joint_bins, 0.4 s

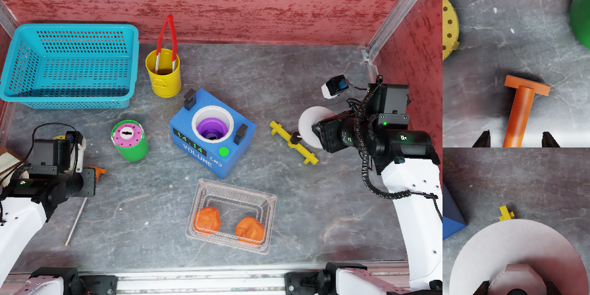R joints -3 77 69 -47 -15 -19, 345 -279 206, 56 22 -80, 37 -93 0, 36. L joints -2 68 36 -32 0 -1, 264 295 62, 42 -1 -91, -3 -100 0, 35. Camera 13 2 851, 39 -6 -92, -2 -100 6

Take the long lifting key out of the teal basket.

128 128 128 128 128 128 74 128 129 129 128 128 128 102
